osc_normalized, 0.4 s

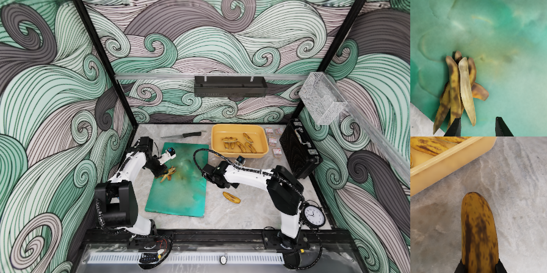R 286 -107 95, 54 -51 -67, -66 -75 4, 23. L 303 273 106, 21 -31 -93, -76 -64 5, 29. Camera -134 62 892, 65 0 -76, 0 -100 0

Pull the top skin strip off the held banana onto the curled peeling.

[-0.057, 0.194, 0.001, 0.001, 0.008, 0.470, 0.56, -0.073, -0.031, 0.004, -0.096, -0.063, -0.073, 0.34]
